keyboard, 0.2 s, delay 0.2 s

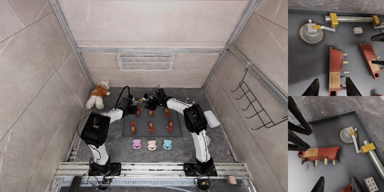R 29 818 584, -71 66 26, 32 -3 95, 42. L -71 828 546, 39 74 55, 92 -32 -22, 40. Camera 902, 1 77 64, 100 -1 0

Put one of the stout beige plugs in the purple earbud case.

R> r1 x18 L> d1 x3
